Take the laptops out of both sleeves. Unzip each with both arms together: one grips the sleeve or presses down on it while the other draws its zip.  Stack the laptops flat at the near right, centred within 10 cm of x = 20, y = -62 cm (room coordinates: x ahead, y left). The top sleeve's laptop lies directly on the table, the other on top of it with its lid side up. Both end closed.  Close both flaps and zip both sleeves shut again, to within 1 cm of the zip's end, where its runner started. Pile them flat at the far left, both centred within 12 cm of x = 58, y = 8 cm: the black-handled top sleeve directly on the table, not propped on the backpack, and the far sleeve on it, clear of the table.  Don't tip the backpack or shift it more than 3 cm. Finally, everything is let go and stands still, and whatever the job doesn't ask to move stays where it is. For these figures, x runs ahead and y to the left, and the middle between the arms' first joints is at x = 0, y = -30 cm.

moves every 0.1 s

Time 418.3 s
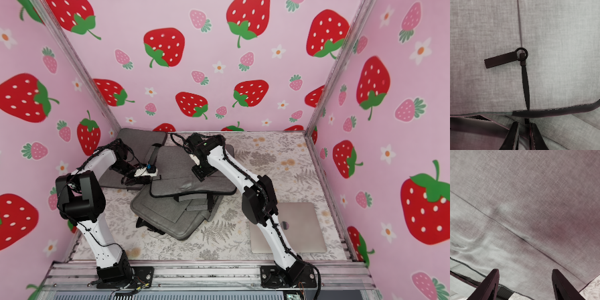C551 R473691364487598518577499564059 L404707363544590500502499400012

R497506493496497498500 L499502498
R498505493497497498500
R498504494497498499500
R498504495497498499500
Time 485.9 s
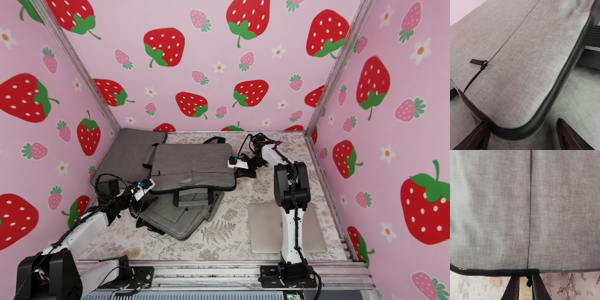C551 R509707373434575495493501600015 L414697348546562564562529427070

L509491499503505497500
L508494499501504497500
L507498499500504497500
L506499498500503498500
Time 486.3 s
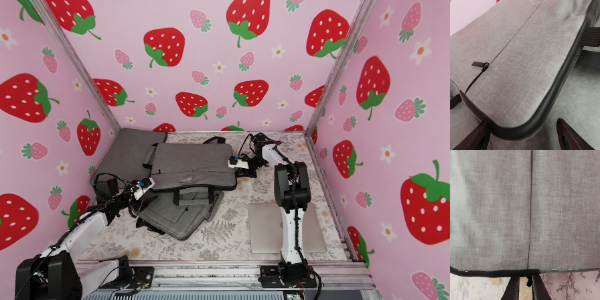C551 R509707373434575495494501600015 L415695348549559564561530426070

R498499499 L505502498
R497499499 L504503498
R497499499 L504503498
R498499499 L504503498
R498499499 L504503498
R498499499 L503503498
R498499499 L504503498
R498499499 L504503498
R498499499 L504503498
R498499499 L503503498
R498499499 L505508498495497494500
R498499499 L507512498490492489500
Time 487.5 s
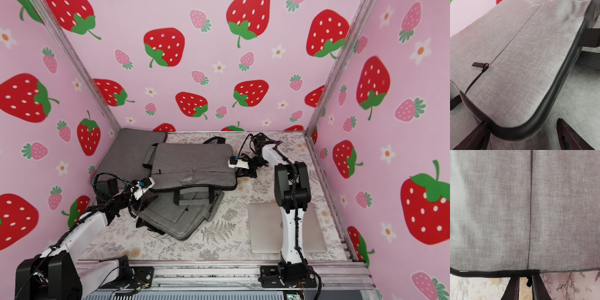C551 R509707373434575496494501600015 L415695348549559564562528427070

R498499499 L508517498487488485500
R498499499 L508523498485486483500
R498499499 L507529496485487484500
R498499499 L507531496485488485500
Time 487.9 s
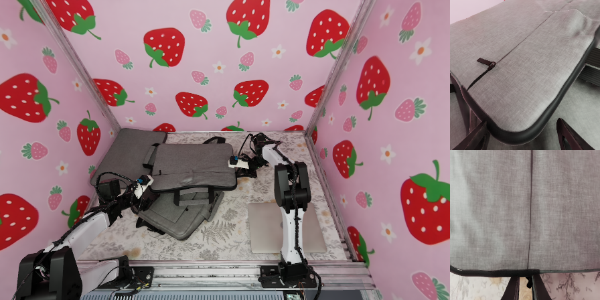C551 R509707373435576496494501600015 L416698349550558565573512433070

R498499499 L506531496487490488500
R498499499 L506529496490492491500
R497499499 L504524496493495494500
R497499499 L502520496496497496500
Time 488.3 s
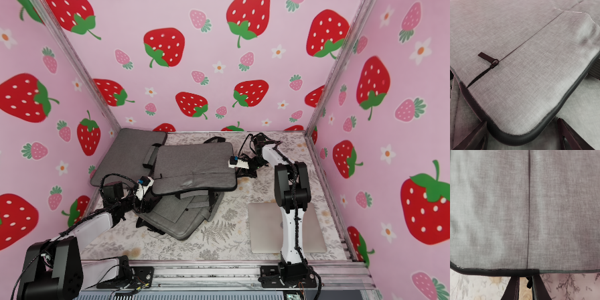C551 R510707373435576496494501600015 L416704349550559563578501438070

R497499499 L496514496497498498500
R497498499 L492511496498499498500
R497499499 L491510495497499498500
R497498499 L488510495497498500500
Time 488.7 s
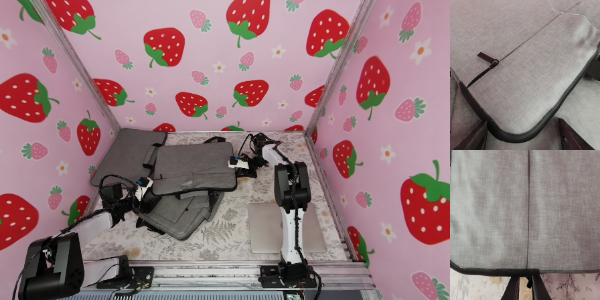C551 R509707373435576496494501600015 L416704348553557563577499436070

R497499499 L486509496497497501500
R498499500 L484509496496496502500
L485509497496496502500
L486506498496495503500
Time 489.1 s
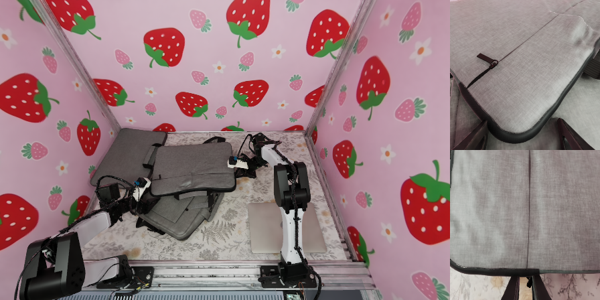C551 R508707372434575495493501600015 L415704347555556562576498435070

R502500502 L487504499496495503500
R502501502 L487505499496494503500
R502501502 L487506499496494503500
R502501502 L488506499496494503500
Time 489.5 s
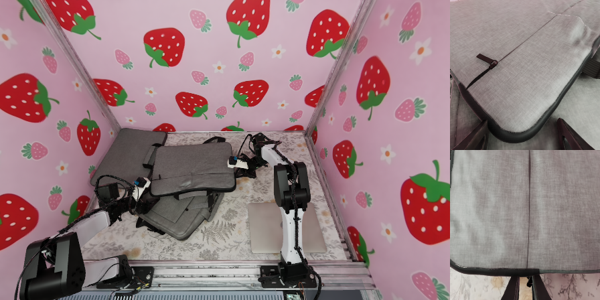C551 R508707372434575495493501600015 L415703347556556561575497434070

R502501502 L488506500497494503500
R502501502 L487507500497494503500
R502501502 L487507500497494503500
R502501502 L489507500497494503500
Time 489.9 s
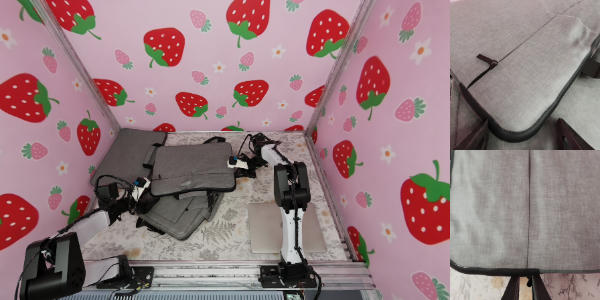C551 R508707372434575495493501600015 L414703347556556561575497434070

R502501502 L490507500497494503500
R502501502 L490507500497494503500
R502501502 L491508500496494503500
R503501502 L491509500496495503500
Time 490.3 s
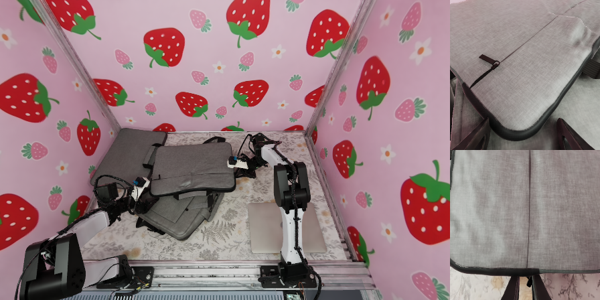C551 R508707372433574494493501600015 L414703347555556562575498434070

R503501502 L493508499496496502500
R503501502 L495506499497497501500
R503501502 L498505499498498501500
R502501502 L499503499
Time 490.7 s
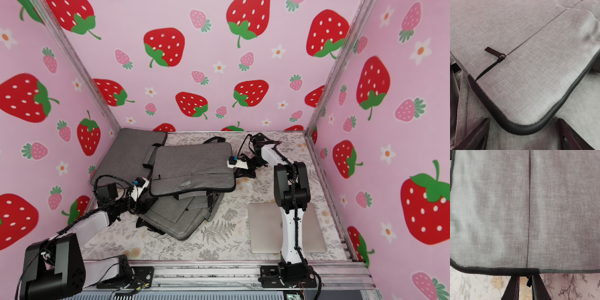C551 R508707372433574494493501600015 L412704347551559563578499437070

R502501502 L501503499
R502501502 L502502499
R502501502 L502502499
R502501502 L502502499
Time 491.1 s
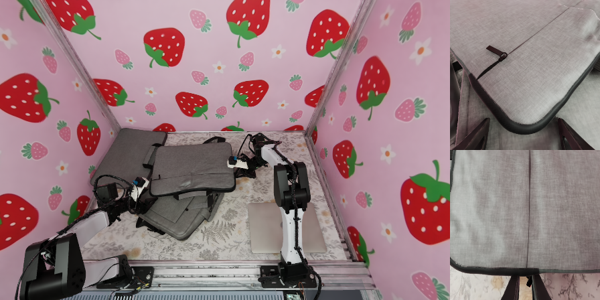C551 R508707372433574495493501600015 L412704347551559563578498438070

R502501502 L502502499
R502501501 L502501499
R502501502 L501501499
R502501501
R502501501
R502501501
R502501501
R502501501
hold
R503502500 L502499500
R505502500 L502497499
R504504501 L502498499
R503506502 L501498500
R500506502 L504497500
R497506501 L507497500
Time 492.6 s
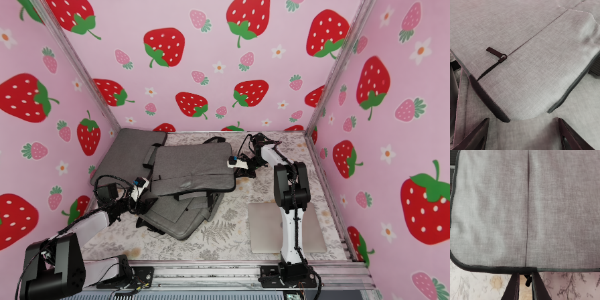C551 R508707373433574495493500600015 L412705347551559562578498438070

R497506501 L506497500
R498506502 L503497501
R500506502 L499496503502497501500
R499506502 L499495503502498501500
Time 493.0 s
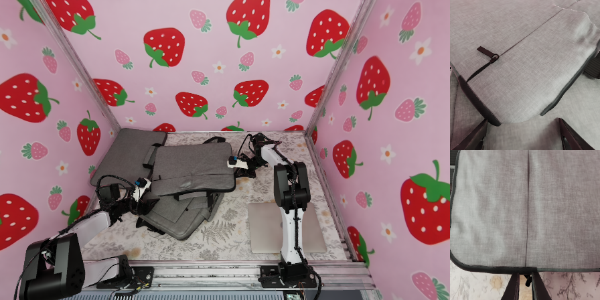C551 R508707373433574495493500600015 L414706346552560561578496437070

R500506501 L498495503502498501500
R500506501 L498493504503498501500
R500506501 L498494504502499501500
R500506501 L499496503
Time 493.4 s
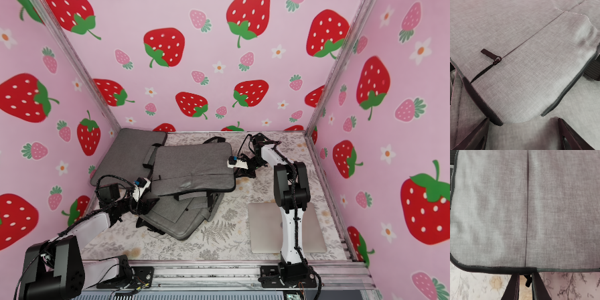C551 R508707373433574495493501600015 L413704347551559562579497438070

R500505501 L500498502
L500498502
L500498502
L499498502
L499498502
L499498502
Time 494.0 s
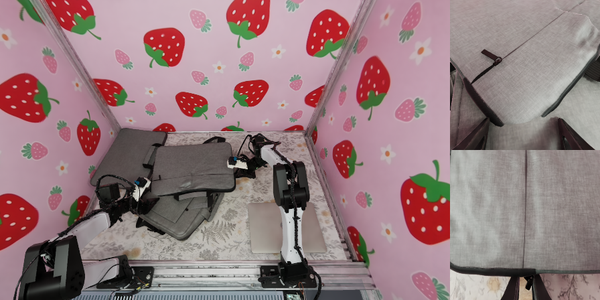C551 R508709373434575495493501600015 L413704347551559562579498438070

hold
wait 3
R500497500 L499504499
R500496500 L498506499
R500496500 L501506499
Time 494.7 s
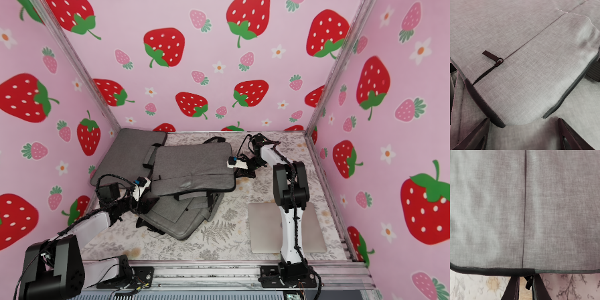C551 R508708374434575495493501600015 L413704347551560562579497438070

R500497499 L503505499
R499497499 L506503499
R499498498 L508503499
R500498499 L509504498
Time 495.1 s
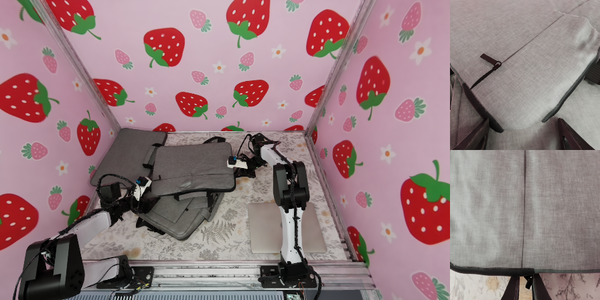C551 R508708374434575495493500600015 L414704348551559562578498438070

R500498498 L508505497
R499498498 L510504496
R500498498 L510504495
R500498498 L510504494
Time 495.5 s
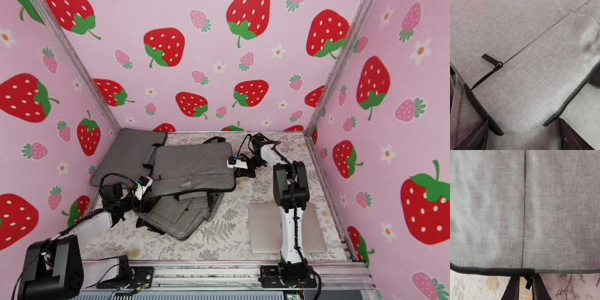C551 R508708374434575495493500600015 L415704349548560564580499440070

R499498498 L509503494
R499498498 L509503494500502498500
R500498498 L509503493500503498500
R500498498 L509503493500503498500
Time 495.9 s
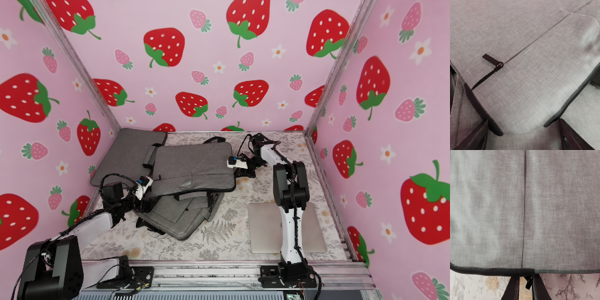C551 R508708374434575495493500600015 L415705349547560565581500441070

R499498498 L509503493500503498500
R499498499 L509503494499503498500
R499498498 L508503494498503498500
R499498498 L507502495498503498500
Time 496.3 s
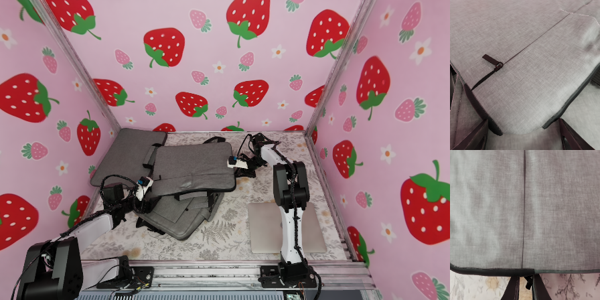C551 R508708374434575496494500600015 L415705348547559565581501441070

R499498498 L507502495498503498500
R498498498 L506502495498503498500
R498499498 L506502495498503498500
R498498498 L506502495498503498500
R498499498 L505502495498503498500
R498498498 L505502495498502498500
R498499498 L505502495498502498500
R498499498 L505502495498502498500
R498499498 L505502496498502498500
R498499498 L504502496498502498500
R498499498 L504502496498502498500
R498499498 L504502496498502498500
R498499498 L504502496498502498500
R498499498 L504502496498502498500
R498499498 L504502496498502498500
R498499498 L506500496498502498500
R498499498 L507497496498502498500
R498499499 L507493496499503499500
R498499499 L507490497501504501500
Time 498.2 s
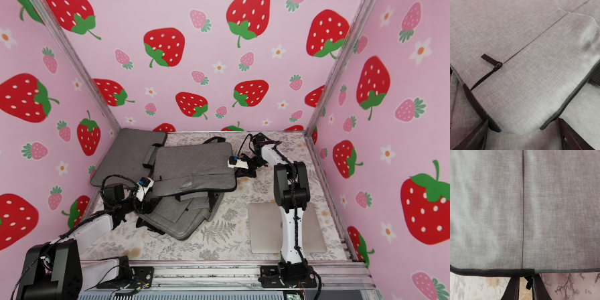C551 R509708374435576496494500600015 L416705347548560564580500440070

R497499499 L505485499503506503500
R496499499 L503480502505507505500
R496499498 L502480505506507504500
R495499498 L502481507508505503500
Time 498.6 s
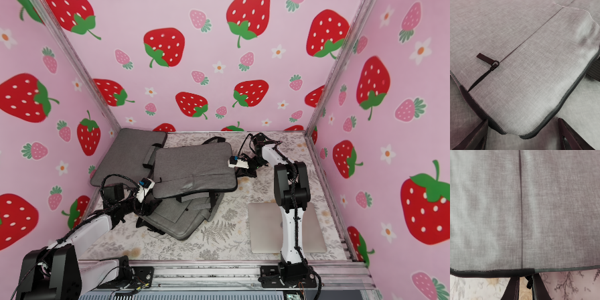C551 R509708374435576496494500600015 L417704345549563560578499438070

R495500498 L501481510509504502500
R495500498 L501481511509504502500
R495500498 L501481511509504502500
R495500498 L501481511509504502500
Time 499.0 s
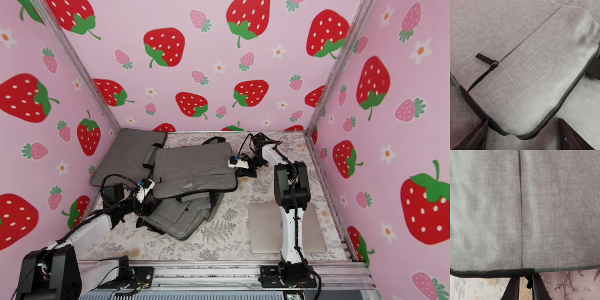C551 R509708374435576496494500600015 L417704344549564560578499437070

R495500498 L501481511509503502500
R495500498 L501481512509503501500
R495500498 L501481512509503501500
R495500498 L501481512509503501500
R495500498 L501481512509503501500
R495500498 L501481512509503501500
R495500498 L501481512510503501500
R495500498 L500500500500500500500
R495500498
R495500498
R495500498
R495500498 L496500500503497498500
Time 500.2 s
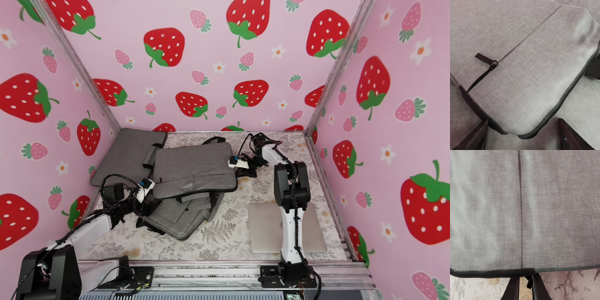C551 R509708374435576496494500600015 L417704344549564559578499437070

R495500498 L492500500506493496500
R498499499499497501500 L490500499506494496500
R501498500500496501500 L488499500504495497500
R504497501500495501500 L486498502502496498500
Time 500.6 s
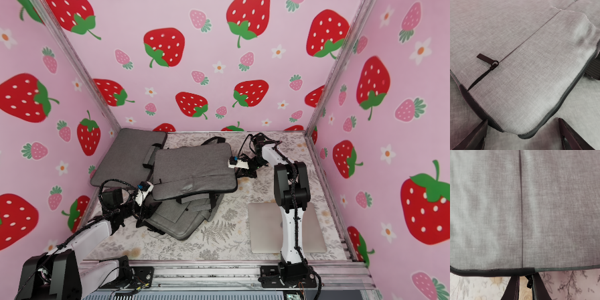C551 R509707373435576494493502600015 L417705342551559563579499438070

R507497504501494501500 L485498503501496500500
R508500506501495501500 L484499503501495501500
R509503507500497501500 L484499504501495502500
R511506507 L485500505501495503500
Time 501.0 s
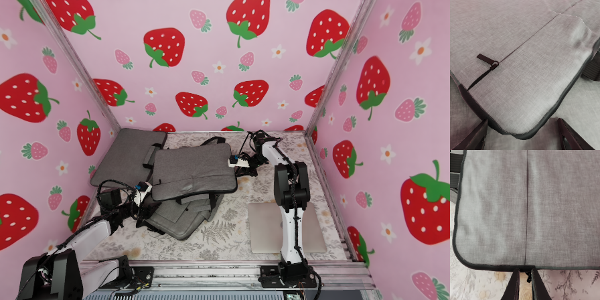C551 R509703372434575491487500599015 L417704342553558562578495438070

R511508508 L485500506502495504500
R512511509 L484500507502494505500
R516516512501501495500 L483500508502494505500
R517518513502501494500 L485500508502494505500
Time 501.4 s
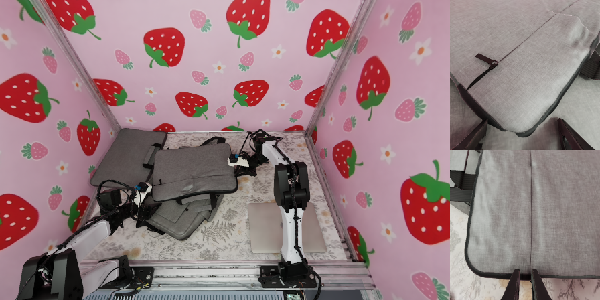C551 R507701371430571489486502599015 L417705341554558561578495437070

R518519514502501493500 L485499508502494505500
R517518512502502493500 L488499507502495505500
R516515509502502493500 L490499507502496504500
R515515507502502493500 L492498506502497503500
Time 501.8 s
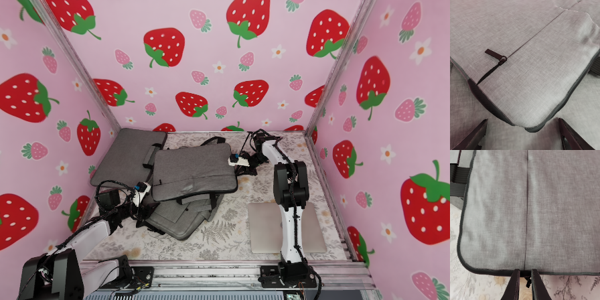C551 R508703372431572489486501599015 L415705342550559563580497440070

R512513505501501494500 L495497505502498502500
R507508503501500496500 L497497504
R507508503501500496500 L499497504
R506508503501500496500 L500497503
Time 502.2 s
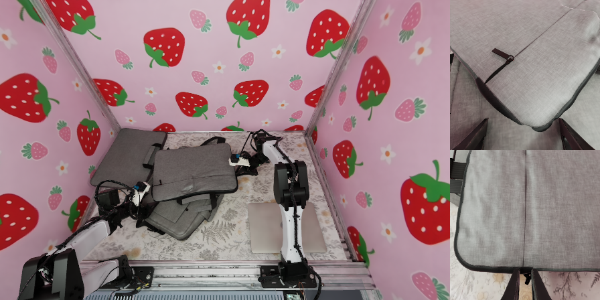C551 R509703373431572490486501599015 L414705342548559564581498441070

R506508503501500496500 L500497502
R506507502501500496500 L501498502
R506507502501500496500 L501498501
R505507501500501497500
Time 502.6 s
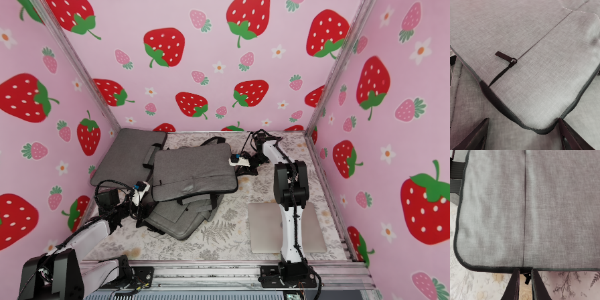C551 R509704373432572490486501599015 L414705343548559565581499441070

R505507501500501497500
R505507501500501497500
R505507501500501497500
R505507501500501497500
R505507500500501497500
R505507500500501497500
R505507500500501497500
R507507500500500497500 L502500497
R508507500500499497500 L503500495500498500500
R510507500499498497500 L504501492
R511507501499498497500 L504503489500497500500
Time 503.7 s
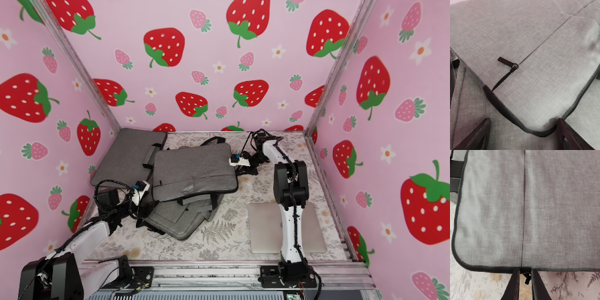C551 R509704374432573490485499599015 L414703343548557566581501441070

R511507501499498497500 L503508488498497499500
R509508499499499497500 L502511489497497499500
R495495497499499503500 L501510492497498499500
R486483496500499507500 L501509492497498500500
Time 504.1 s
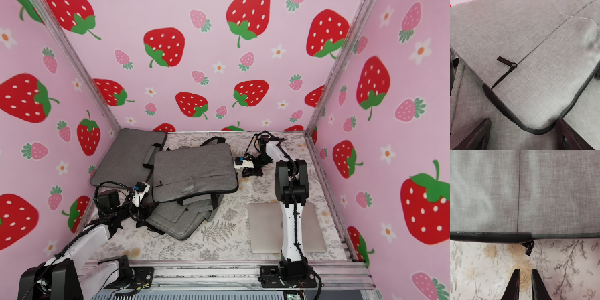C551 R518712375440580490486502599015 L414703342547557567582500442070

R482479495500499509500 L501509493
R481479494500499509500 L502509493
R481478494499499509500 L501508494
R481478493499499510500 L500505497
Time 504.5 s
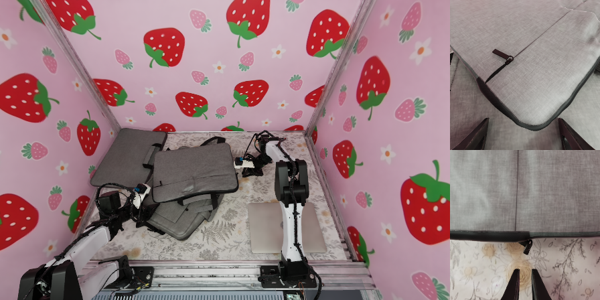C551 R518712376441580490485501599015 L415705340546559566582499443070

R481478493499499510500
R483479494499499509500
R487480495499500508500
R491482498500500507500
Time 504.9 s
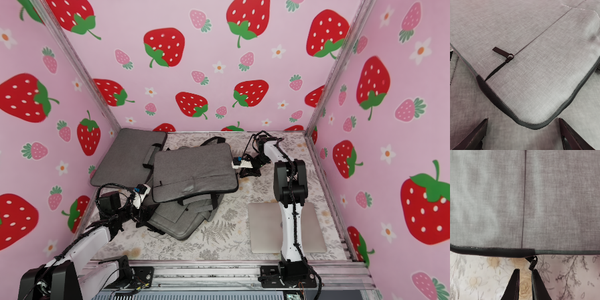C551 R514710374437577488484502599015 L415705340546559566583499444070

R495486500501501505500
R497491501501501503500
R499496501
hold
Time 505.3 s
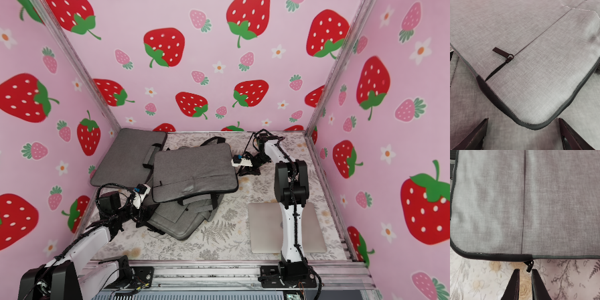C551 R513706374434574489484500599015 L415705340546559566583499444070

R501503500
R502504500
R502504500
R502504500
R502503500
R502503500
R502503500
R501503500
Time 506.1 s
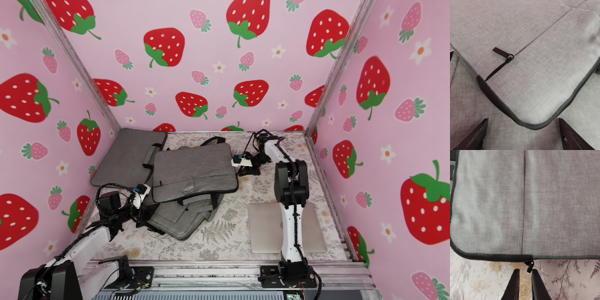C551 R513706374434574489485501599015 L415705340546559566583499444070

R501503501
R501503501
R501502501
R500502500 L503500499
R498502499 L506500498
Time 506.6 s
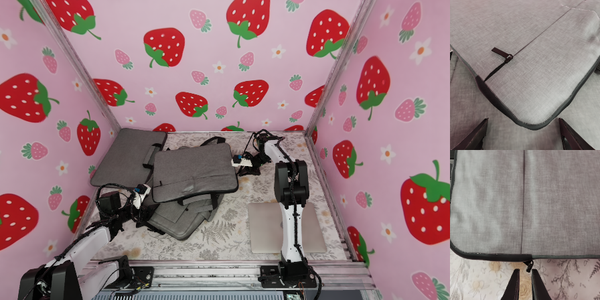C551 R513706374434575489485500599015 L415705340546559566582499443070

R497501499 L508501497500499500500
R495500499 L507501498500497500500
R495499499 L505500501500496500500
R495498499 L503500503500496500500
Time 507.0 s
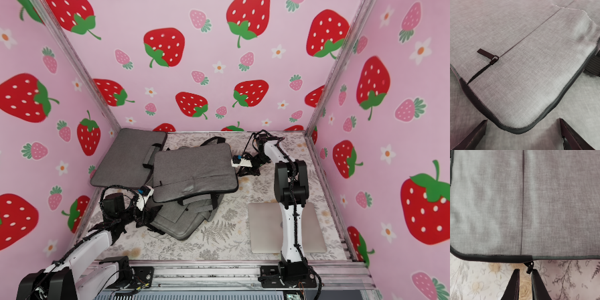C551 R513707374434575490485501599015 L418705338547559566582500442070

R496498499 L500499504500497500500
R497497499 L498500503
R497497499 L498500502
R497497499 L498500502
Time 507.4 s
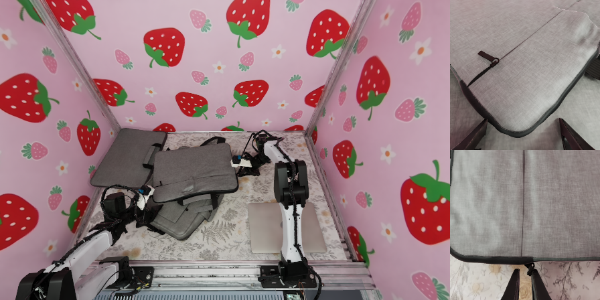C551 R512707374434575489485501599015 L419705339546559567583500444070

R498497500 L498500502
R498497500 L498501501
R499497500 L499501501
R500497500
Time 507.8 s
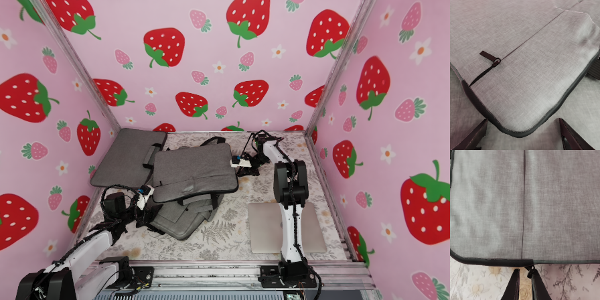C551 R512707374435575489485501599015 L419705339545559567583500444070

R500498500
hold
hold
hold
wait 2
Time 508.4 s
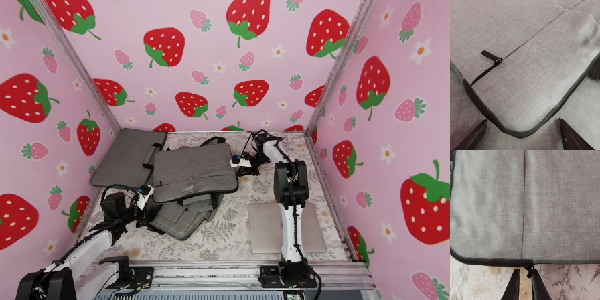C551 R512706374435575490485500599015 L418705339545559567583500445070

R500500500499500500484
R500500500499500500484
R500500500499500500488
R500500500499500500488
R500500500499500500488
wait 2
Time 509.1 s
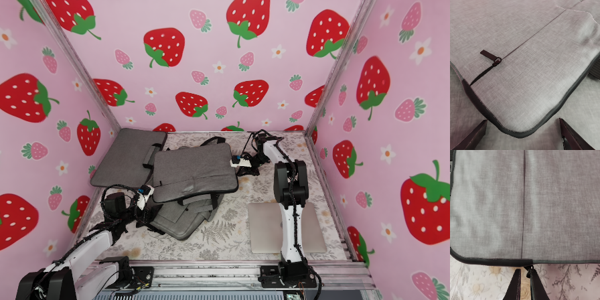C551 R512706374435575489485501599013 L418705339545559567583500445070

hold
hold
hold
hold
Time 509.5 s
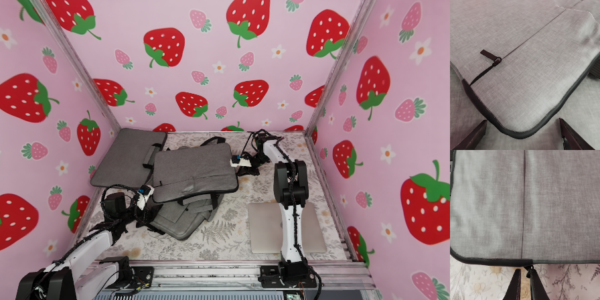C551 R512706374435575489485501599013 L418705339545559567583500445070

hold
L503500501
L506500501
L507499502
L508497502
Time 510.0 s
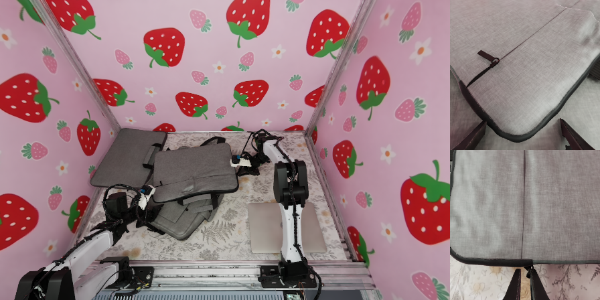C551 R512706374435575489485501599013 L419706340543560567584501445070

L509494502
L511491502501502499500
L510487501502504500500
L510483501503506501500
